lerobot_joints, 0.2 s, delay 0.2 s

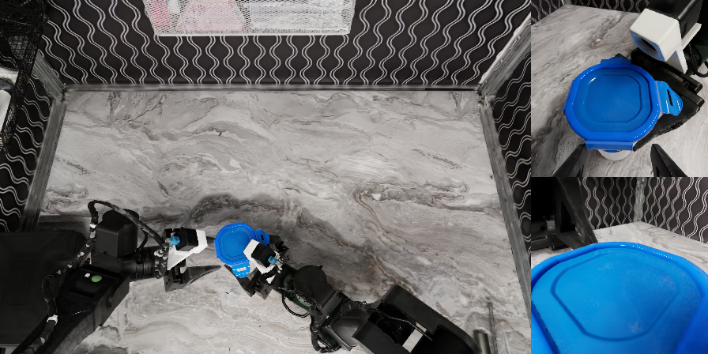R joints 48 110 30 72 -9 -2, 281 46 92, 54 83 -16, 84 -54 0, 77. L joints -14 74 36 -6 52 37, 264 102 138, 23 -87 -44, -96 -27 2, 53. Camera 79 -23 911, 41 2 -91, 1 -100 -2
{"right_j1.pos": 47.9, "right_j2.pos": 110.4, "right_j3.pos": 29.6, "right_j4.pos": 71.6, "right_j5.pos": -9.0, "right_j6.pos": -1.9, "right_grip.pos": 82, "left_j1.pos": -13.5, "left_j2.pos": 74.4, "left_j3.pos": 35.8, "left_j4.pos": -6.4, "left_j5.pos": 52.4, "left_j6.pos": 36.9, "left_grip.pos": 57}

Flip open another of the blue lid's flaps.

{"right_j1.pos": 48.2, "right_j2.pos": 110.2, "right_j3.pos": 29.7, "right_j4.pos": 71.2, "right_j5.pos": -8.9, "right_j6.pos": -1.9, "right_grip.pos": 39, "left_j1.pos": -14.2, "left_j2.pos": 75.5, "left_j3.pos": 36.1, "left_j4.pos": -4.2, "left_j5.pos": 51.8, "left_j6.pos": 35.9, "left_grip.pos": 57}
